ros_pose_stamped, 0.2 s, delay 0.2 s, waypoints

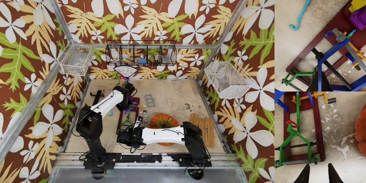R 160 76 107, 59 1 -81, -22 -96 -17, 32. L 320 167 135, 16 9 -98, 63 -78 3, 6. Camera -118 66 881, 63 0 -78, 0 -100 0
right_pose: {position: {x: 0.1599, y: 0.0756, z: 0.1067}, orientation: {x: -0.941, y: 0.131, z: -0.309, w: 0.048}}
right_gripper: {position: 0.0321}
left_pose: {position: {x: 0.3199, y: 0.1665, z: 0.1353}, orientation: {x: -0.938, y: -0.334, z: -0.090, w: 0.016}}
left_gripper: {position: 0.0057}

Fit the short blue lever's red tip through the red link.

right_pose: {position: {x: 0.1593, y: 0.0746, z: 0.1058}, orientation: {x: -0.941, y: 0.125, z: -0.310, w: 0.045}}
right_gripper: {position: 0.0329}
left_pose: {position: {x: 0.3412, y: 0.1599, z: 0.1208}, orientation: {x: -0.923, y: -0.368, z: -0.115, w: 0.015}}
left_gripper: {position: 0.0000}
